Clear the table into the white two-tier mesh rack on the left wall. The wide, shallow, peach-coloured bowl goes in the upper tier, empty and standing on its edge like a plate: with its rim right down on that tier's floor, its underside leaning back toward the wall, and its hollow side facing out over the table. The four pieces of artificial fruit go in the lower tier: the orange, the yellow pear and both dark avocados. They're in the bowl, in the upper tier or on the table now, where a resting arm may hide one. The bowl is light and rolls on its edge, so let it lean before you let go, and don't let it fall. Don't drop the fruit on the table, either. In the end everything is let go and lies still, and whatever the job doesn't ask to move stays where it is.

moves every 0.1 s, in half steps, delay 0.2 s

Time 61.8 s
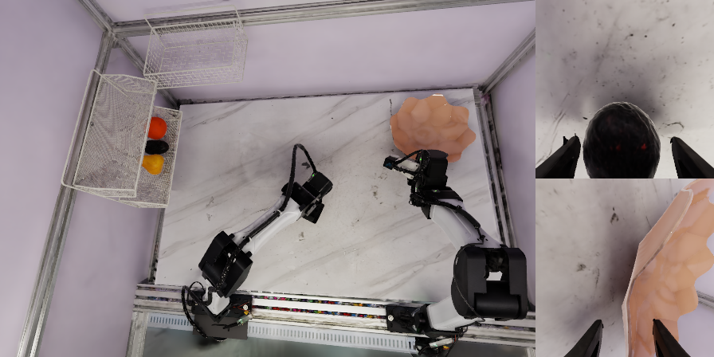C572 R590732329523570567520429567034 L492737294495599514586511451069

L500500500500500500460
L500500500500500500460
L500500500500500500460
R492472493 L500470498
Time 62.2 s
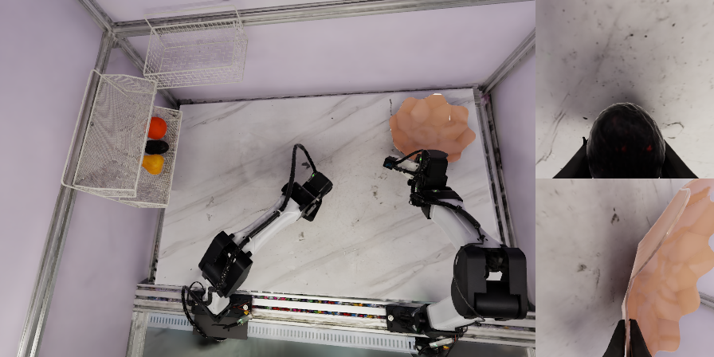C572 R590732329523570567520429567004 L492737294495599514586512451049

R483446487 L500442498
R448426467498492500497 L486392499502506506490
R415406453498486502497 L472348502506512508490
R378418448502478502497 L416348503508528526490
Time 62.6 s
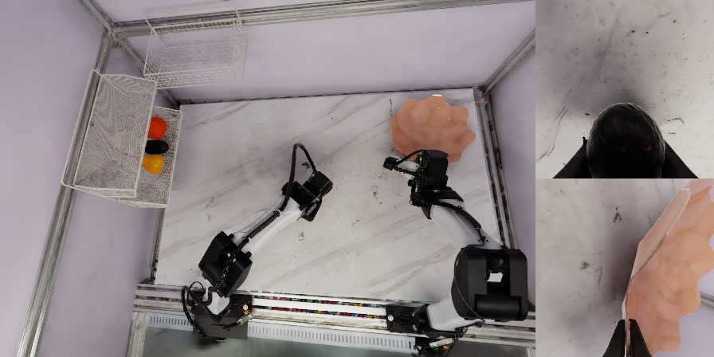C572 R589730327522573565520431570004 L492733294493599513586512450049

R366446440500474502497 L364360503509540542490
R365482432498474502497 L324384503506552558490
R373506424494474500497 L312402508500558566490
R375504424496476500497 L310414506493562573490
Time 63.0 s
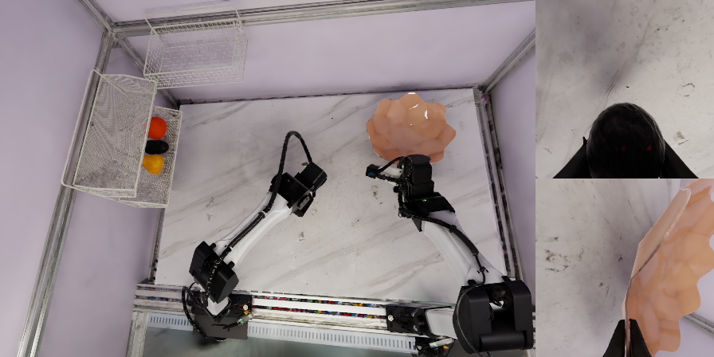C572 R570720322512571569510430571004 L481716296485597518578523441049

R375490432502476502497 L312414506487564575490
R376480438506478504497 L314410508479564576490
R376478438508478503497 L318402508473562576490
R380482438508478503497 L322400507467558576490
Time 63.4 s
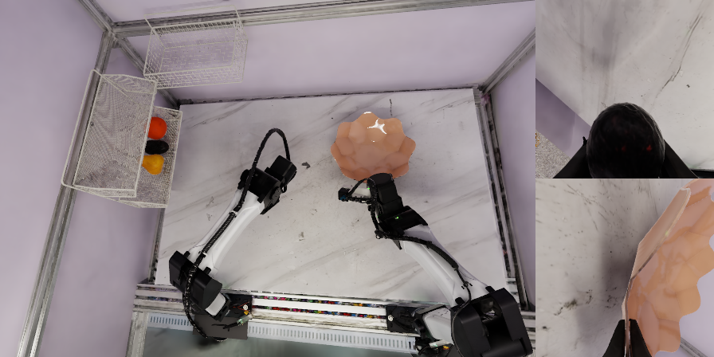C572 R547723310499575566495434575004 L453706299460589521549541423049

R382484437508478503497 L326400505459556577490
R400486446508484503497 L344406502456548571490
R413486457510488503497 L362410501458542565490
R438486474510494503497 L396422499463534552490
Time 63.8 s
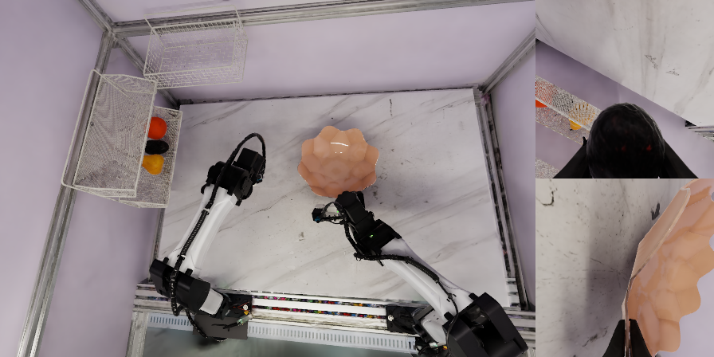C572 R525722300486574566482433572004 L426695302437575520514537408049

R455486487510498503497 L420432499471528542490
R474484500508502505497 L454446499484518527490
R484480507508504505497 L476458498495512516490
R489478511508506505497 L490466495501508510490
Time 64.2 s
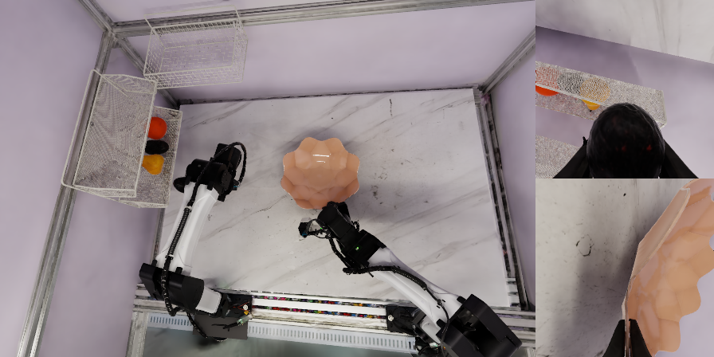C572 R515723294482574565476432570004 L410688303423562517493518402049

R489478511508506505497 L494470494504504506490
R489478511508506505497 L495472492506502504490
R489478511508504505497 L495472492508502503490
R491482509508504505497 L497476492508500501490
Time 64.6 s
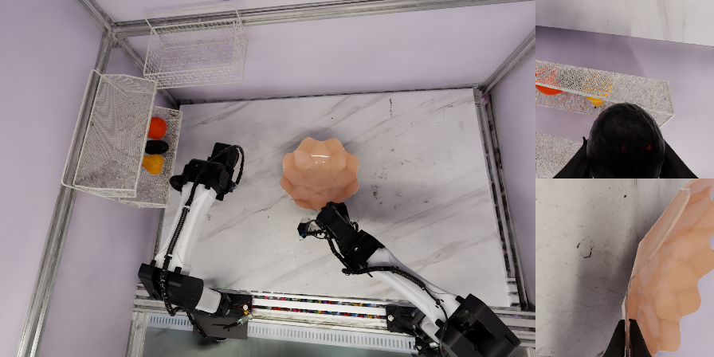C572 R515723294482573566477432570004 L408686304421559518488514402049

R494486506506502504497 L498484494
R496492504 L500496498
R498494502
R500496500
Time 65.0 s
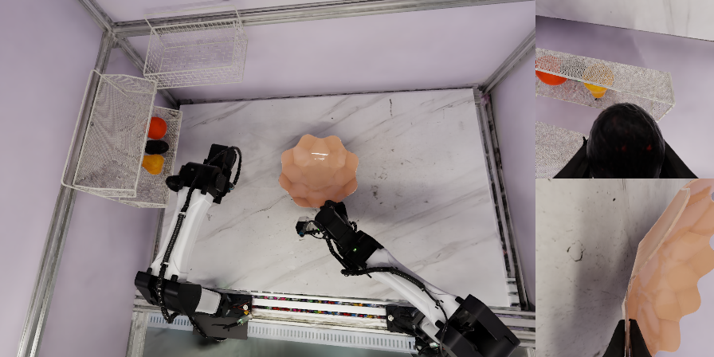C572 R514721295482571568479430568004 L408683303421558520488518402049

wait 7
R500514500 L474498504492496501490
R500530500 L446492505488492503490
R500548498 L413492512480488501490
R504568496 L395490515476488502490
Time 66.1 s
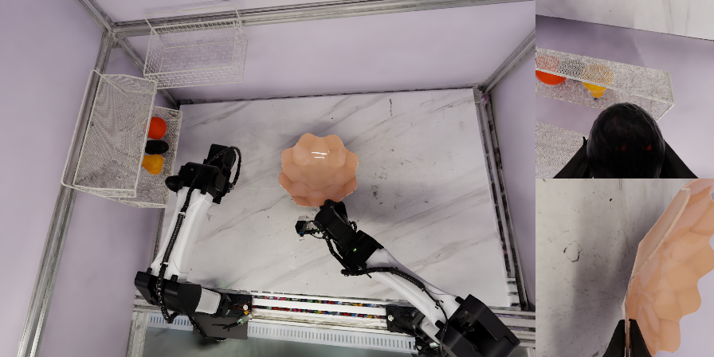C572 R513720295481570569480428567004 L406682302420557519489517402049

R505580492494500496497 L393504517472490496490
R505574492496500496497 L397518519469492492490
R506550494 L411546522471494484490
R504532496 L423566523473494478490
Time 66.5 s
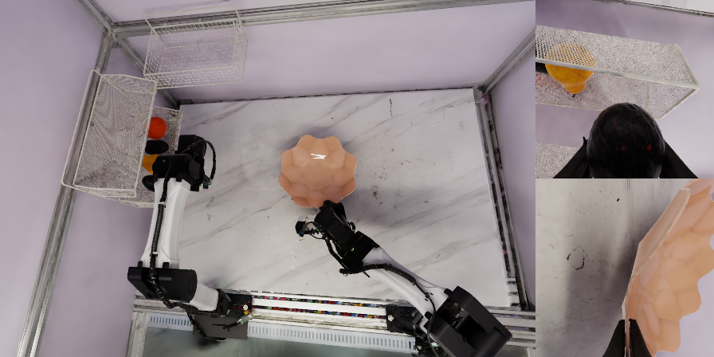C572 R513728295481570569480428567004 L386681303419558501501504400049

R504522498 L447578521478496475490
R506522496 L463582522484498473490
R507526492494500496497 L481574519490500475490
R509528491494500496497 L489568519494500474490
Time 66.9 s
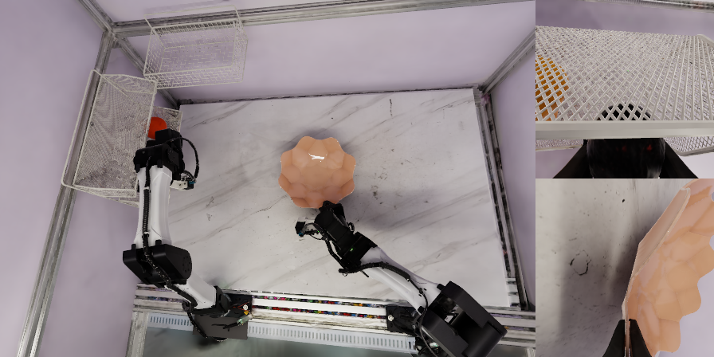C572 R512729296480568570481427566004 L375690304423563489507491401049

R509528491494500496497 L495548516499502482490
R507522492494500496497 L499532514499502486490
R504510496 L503520512499504490490
L503516508499504492490
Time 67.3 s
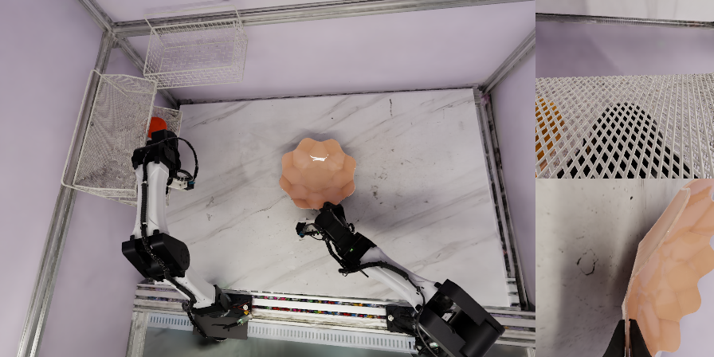C572 R513731295481570569480428567004 L373698305429569485508487401049

L501516508500502494490
L501514508500502494490
L500514504498502494490
L500512502
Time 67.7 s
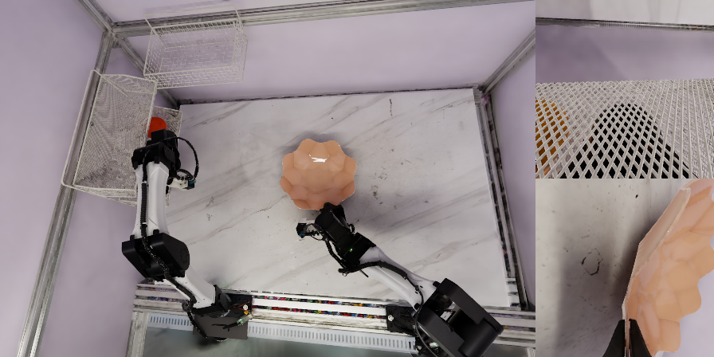C572 R513732295481570569480429567004 L373699306430570486507488401049

L500506502
hold
hold
hold
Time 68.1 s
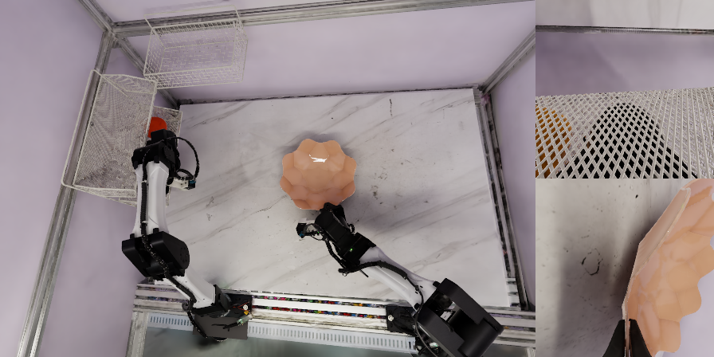C572 R513732295481570569480429567004 L373701307432572486506487401049

R500500500500500500533 L498498500500500502515
R500500500500500500533 L498498500500500502515
R500500500500500500523 L498498500500500502514
hold
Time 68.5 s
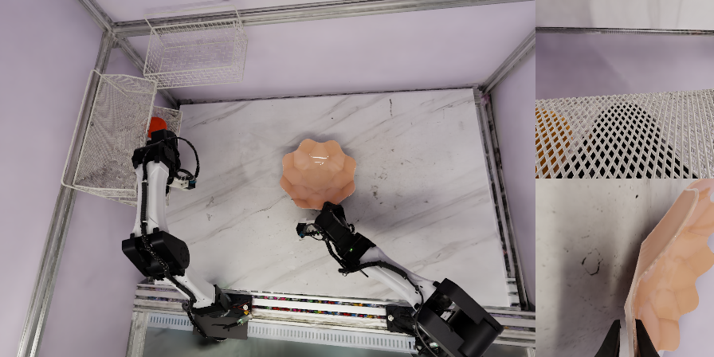C572 R513732295481570569480429567024 L373701307432572486506486401056

hold
hold
hold
hold
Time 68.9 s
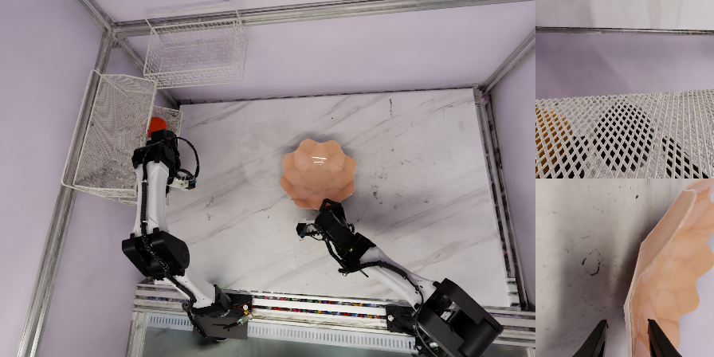C572 R513732295481570569480429567035 L373701307432572486506487401063

hold
hold
R507480480 L508474503504504506500
R511462459 L519448509509508513500
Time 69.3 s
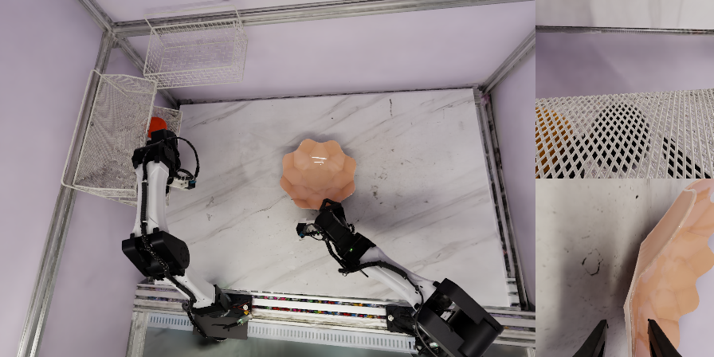C572 R513732295481570569480429567035 L373701307431572486506487401063

R532434438500502502500 L551422521518516529500
R547420421500504502500 L580398531529524542500
R600436437497518508500 L610406535537530552500
R644460457491528513500 L620428534544530559500
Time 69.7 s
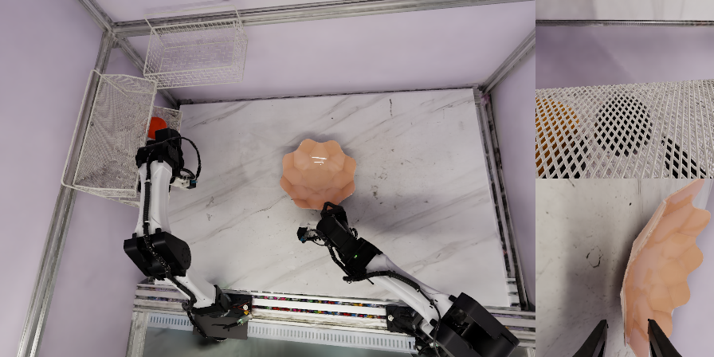C572 R514724290479569569481428566035 L376697309426566490502488401063

R673484475487534515500 L616466527551516543500
R675490485487534519500 L612490525558506524500
R641494483487524521500 L595498516567488486500
R611498481487516519500 L584512505567478458500
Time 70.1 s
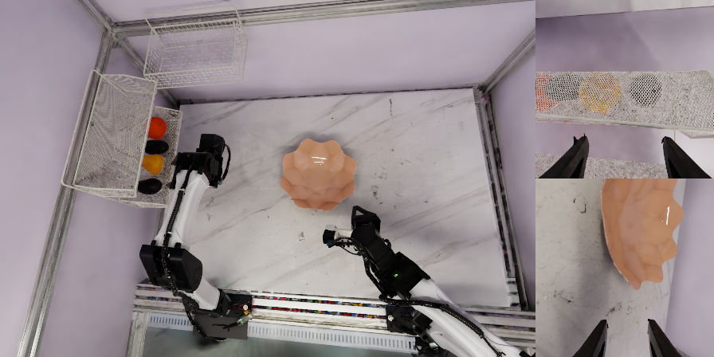C572 R537713285484567573499426567035 L398691313413547514484500401063

R573506481489506513500 L576526495560468436500
R547512481489498511500 L578532493555466422500
R519518481490492505500 L582534491551462417500
R501518484492490503500 L591536488547460413500
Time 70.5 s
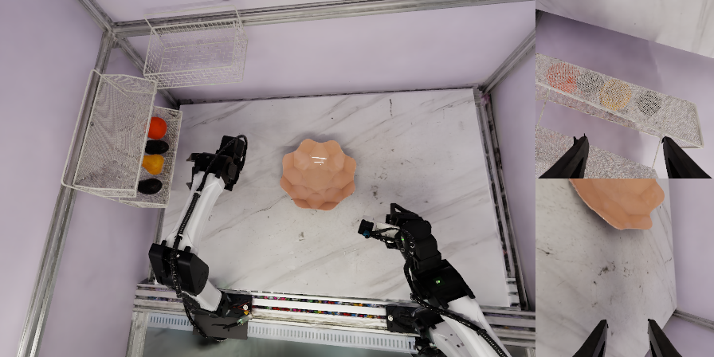C572 R557709285489566574519428567035 L410693315419554522494530405063

R493516486496490500500 L595530488544456409500
R495514488496492498500 L598522490542452407500
R495514490498494498500 L600514490540450407500
R495510492 L602510492538448405500
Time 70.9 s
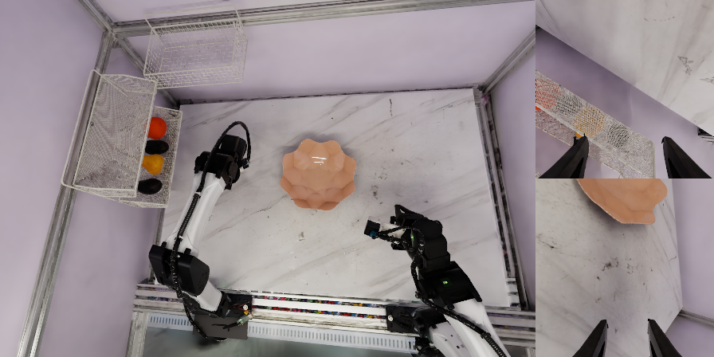C572 R559710284486568572520431569035 L421702313442579520531544416063

R498508494 L602512492532444406500
R500502498 L604516491526442406500
R500500498 L602518496518440407500
L600516498514440405500
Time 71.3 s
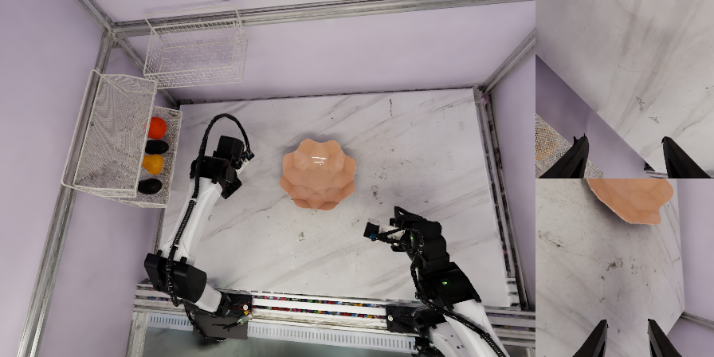C572 R559711283485569571518431570035 L433707310472594520566535433063

L602510499510440405500
L604504501506440405500
L607498505502440406500
L607496507498440406500
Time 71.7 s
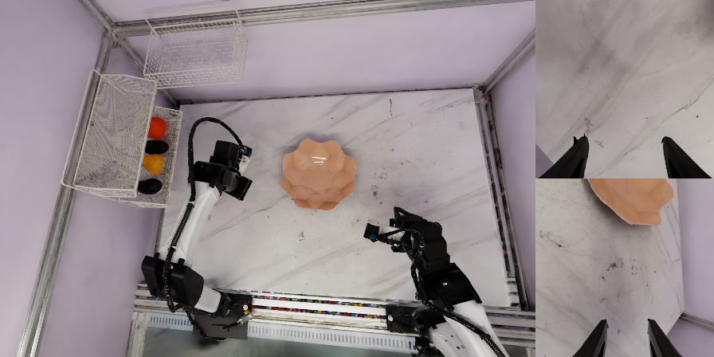C572 R559711283485569571518431570035 L443713308499598517588509454063

L605494507492442406500
L605488511488444405500
L603482513484448407500
L601478514482452409500
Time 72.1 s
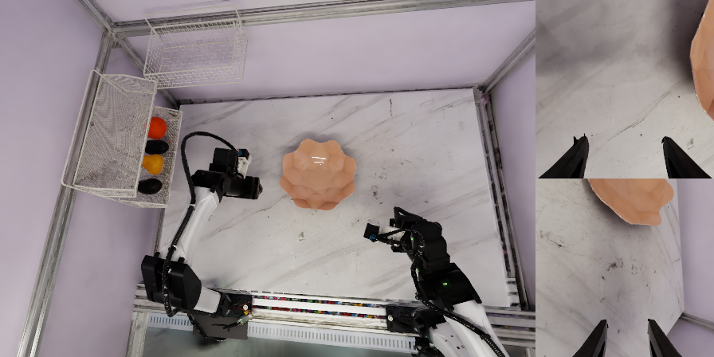C572 R559711283485569571518431570035 L454720306530594515595472484063

L587470516485462421500
L575466517488470433500
L553460521497482452500
L537462518502490468500
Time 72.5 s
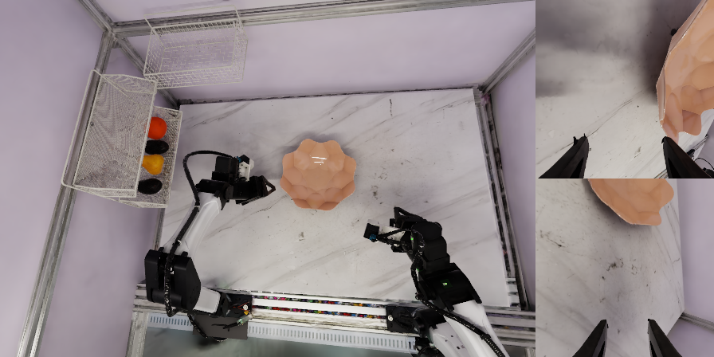C572 R559711283485569571518431570035 L466724305559579516578439515063

L525466512505498478500
L518472507505500484500
L516476505503502486500
L514476503503502488500
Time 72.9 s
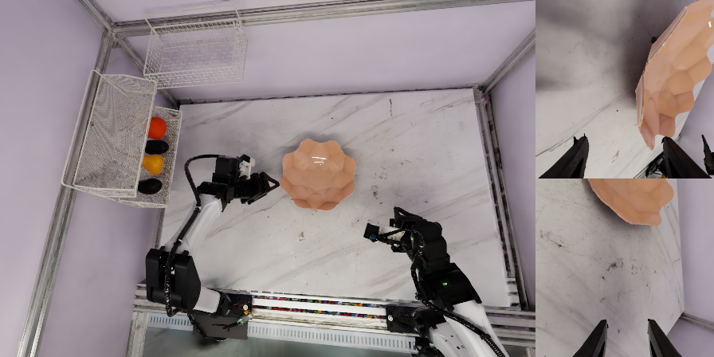C572 R559711283485569571518431570035 L469722306565574518571432519063

L512480503503502490500
L508484503504502494500
L504486502504500496500
L502490502
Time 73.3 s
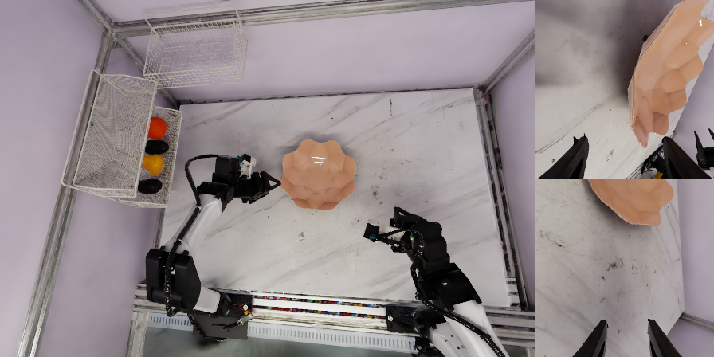C572 R559711283485569571518431570035 L471721307568571518568430519063

L500492502
L498494500
hold
hold
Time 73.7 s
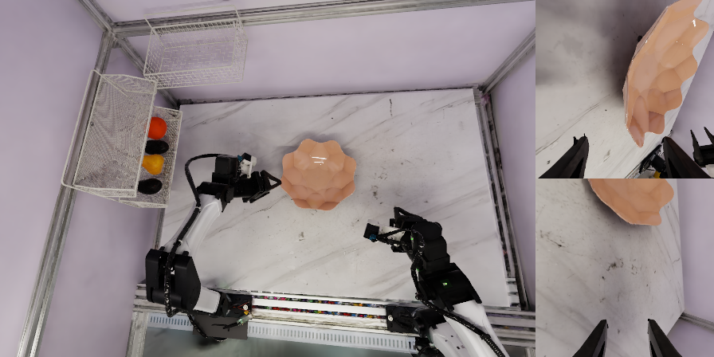C572 R559711283485569571518431570035 L471720307569570519567428518063

hold
L498504498
L498504498
hold
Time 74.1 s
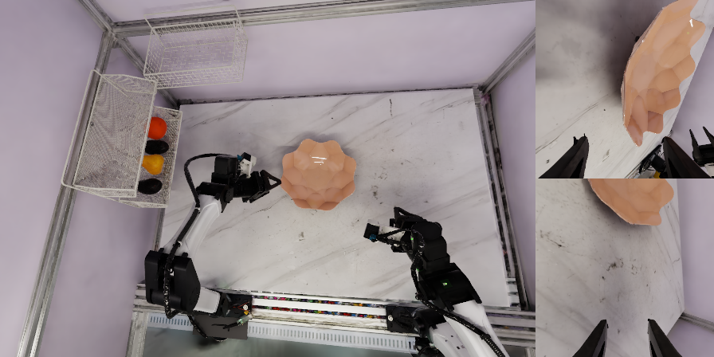C572 R559711283485569571518431570035 L471719307569569519567428517063

hold
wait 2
L515516509500502500482
L531532516502502500482
L549550521500502500489
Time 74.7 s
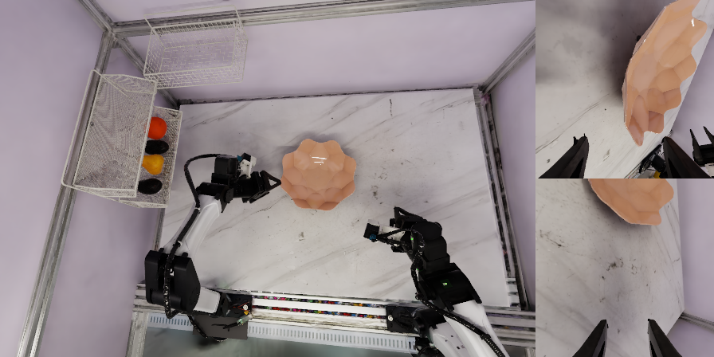C572 R559711283485569571518431570035 L471719307569569519567428518056

L560568522
L557570516
L547560517
L529540514
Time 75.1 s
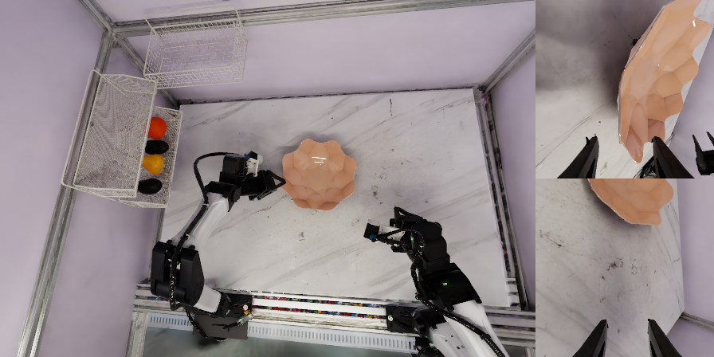C572 R559711283485569571518431570035 L478725309570569518567427516045

L517528511
L510524507
L508524503
L508526499
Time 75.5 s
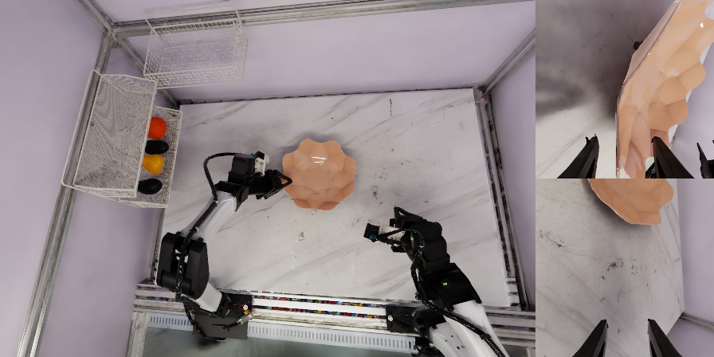C572 R559711283485569571518431570035 L481727311570568520567427516045

L508522497
L506512498
L502504500
hold
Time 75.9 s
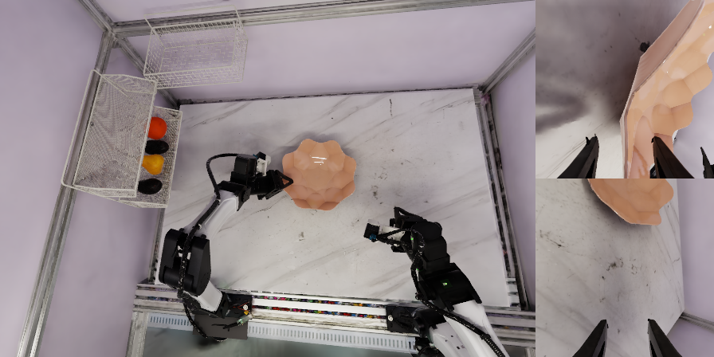C572 R559711283485569571518431570035 L481730311570569519567428517045

hold
hold
L500500500500500500460
L500500500502500500460
L500500500502500500477
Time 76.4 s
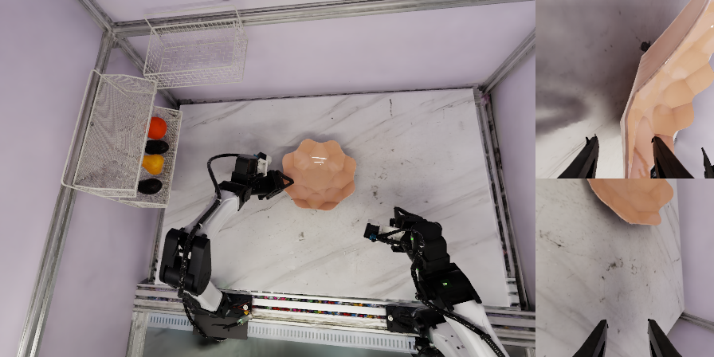C572 R559711283485569571518431570035 L482730311569570519567428517035

hold
hold
hold
L500468500
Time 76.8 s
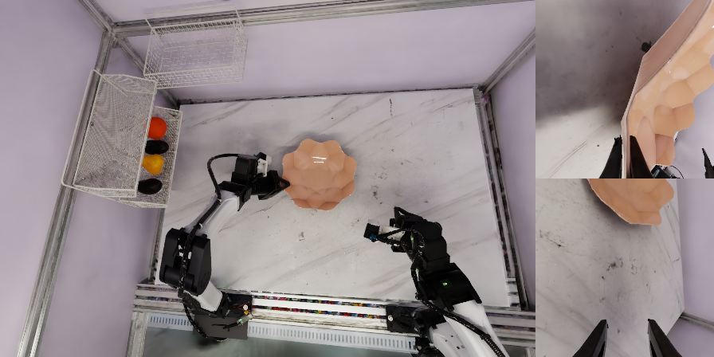C572 R559711283485569571518431570035 L482731311569570519567428517004

L498440498
L480394497503496508497
L464348498507492516497
L434320498518484527497
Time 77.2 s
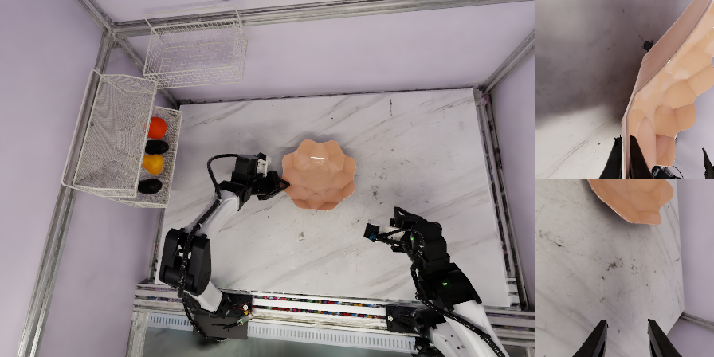C572 R559711283485569571518431570035 L481730310568571518568430519004

L411320492522480537497
L385346481519474547497
L370370476515470553497
L364380475516468557497
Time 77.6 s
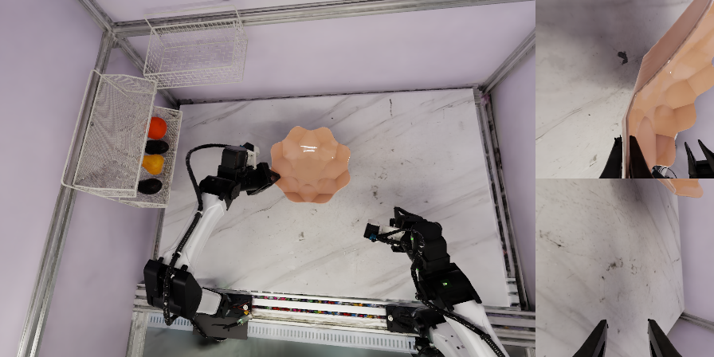C572 R559711283485569571518431570035 L472703311555577531576438518004

L362376473518468557497
L360368473522468557497
L358362473526466554497
L358360471530466554497
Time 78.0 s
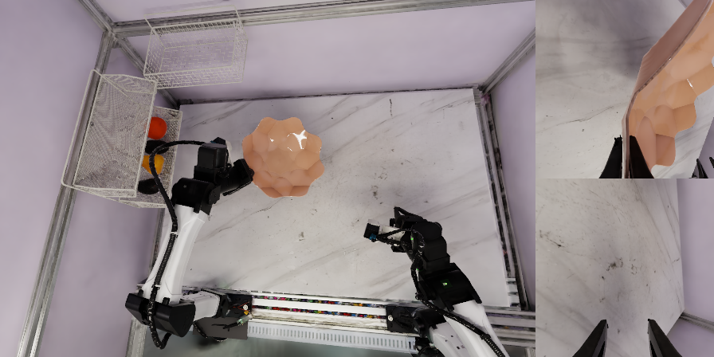C572 R559711283485569571518431570035 L455686310528585544587458527004

L358360469532466554497
L358358469534466554497
L358354469535466554497
L356350469537466554497
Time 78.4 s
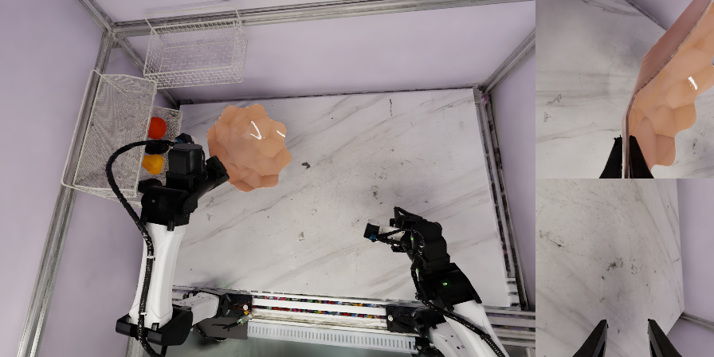C572 R559711283485569571518431570035 L439670309503582557590473534004

L358346469539466554497
L360344467543468553497
L362340467545468553497
L370340468547470551497
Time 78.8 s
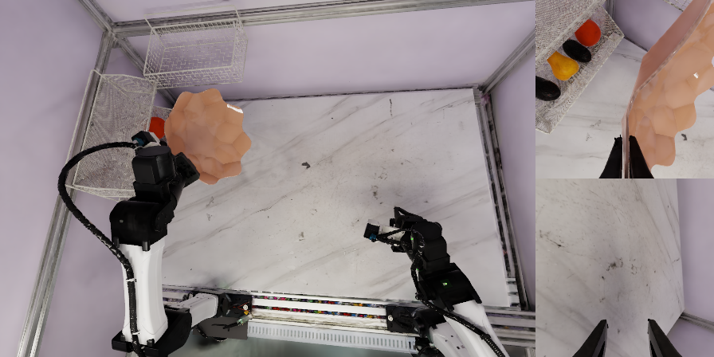C572 R559711283485569571518431570035 L418650307473568568588490546004

L376332474551474549497
L398344476549478543497
L414356477546482537497
L442376478540488530497
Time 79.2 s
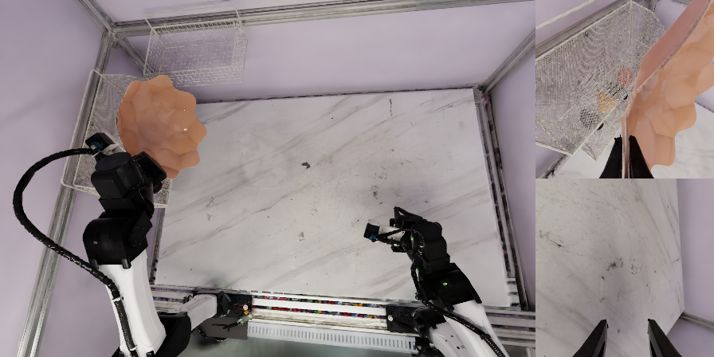C572 R559711283485569571518431570035 L402637305454552572584500554004

L457392479535490522497
L475412478529494516497
L483426477525494510497
L488434477525494508497
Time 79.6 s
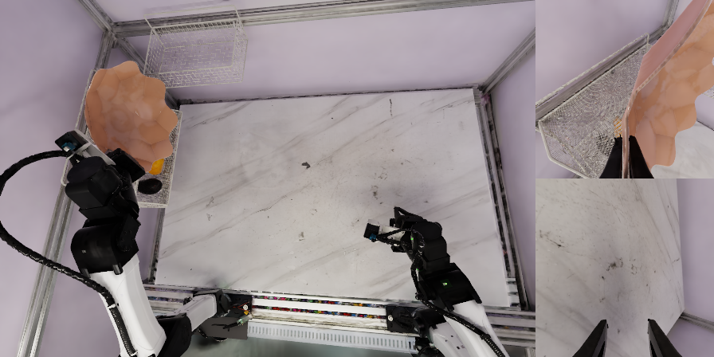C572 R559711283485569571518431570035 L393627306445538574581504558004

L490436475522494507497
L490438475522494507497
L490442475520494507497
L490444477520496505497
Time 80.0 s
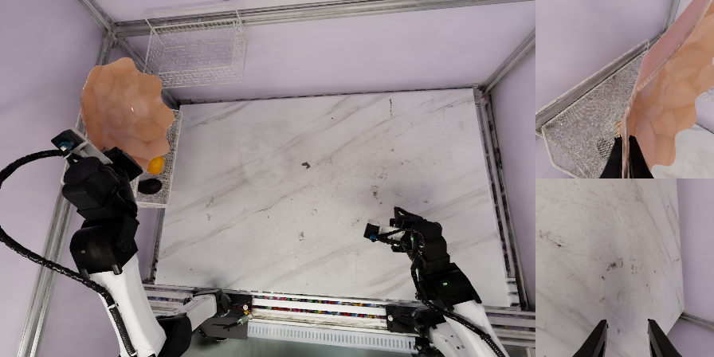C572 R559711283485569571518431570035 L392626306445537575581505558004

L493456480516496503497
L495476490510498501497
hold
L501512508
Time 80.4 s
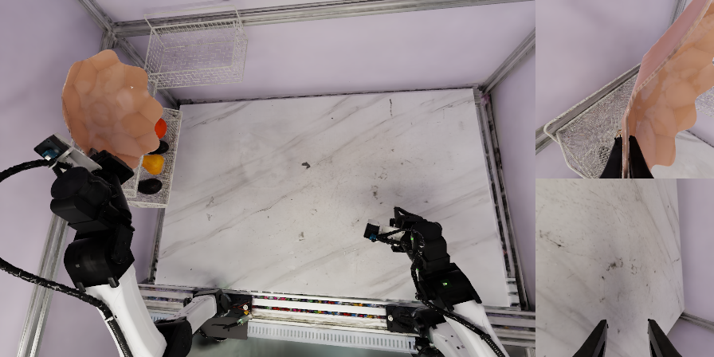C572 R559711283485569571518431570035 L391617302442527577580500560004

L501518510494502498497
L501518510494502498497
L501516510494502498497
L501516510494502498497
L503516508494502498497
L502514506
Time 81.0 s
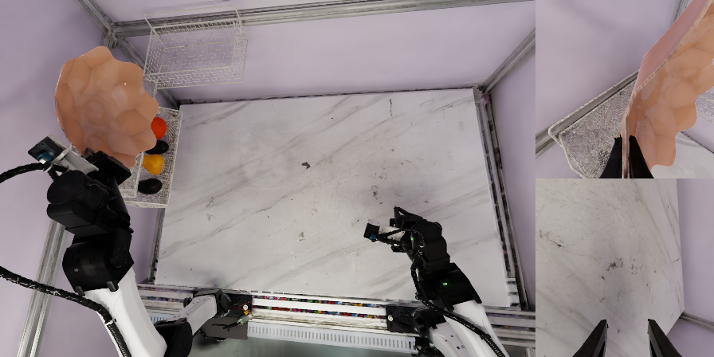C572 R559711283485569571518431570035 L391617302442526577580500561004

L502510502
L502506500
L502504500
hold
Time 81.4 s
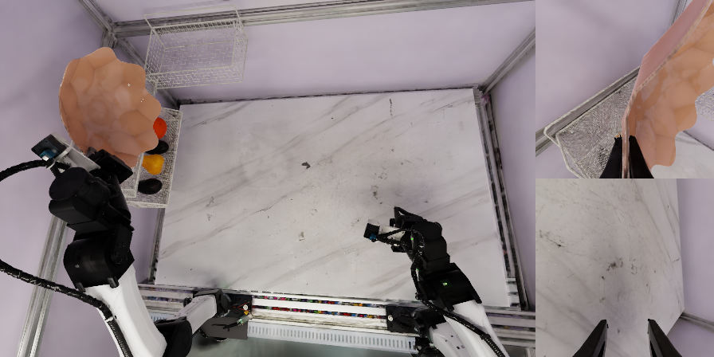C572 R559711283485569571518431570035 L391618303442528577580501560004

hold
hold
hold
hold
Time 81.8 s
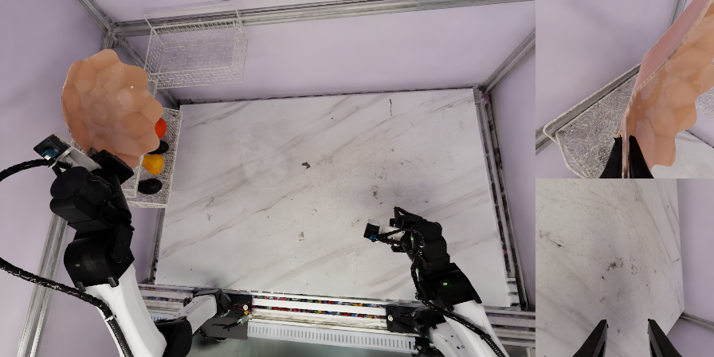C572 R559711283485569571518431570035 L391619303442529576580501560004

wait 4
L476496500502498502497
L450496501502494502497
L424498503500492502497
L414498509500494502497
L423506515496500500497
L435512516492506499497
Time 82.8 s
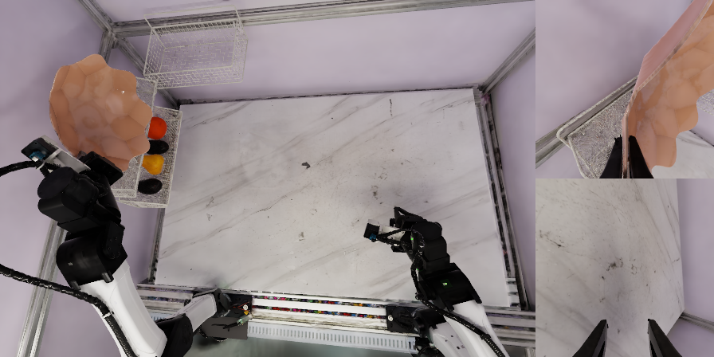C572 R559711283485569571518431570035 L380621302438531572576503565004

L457524517486510497497
L473540516478514495497
L483546513477514489498
L482544507481512485498
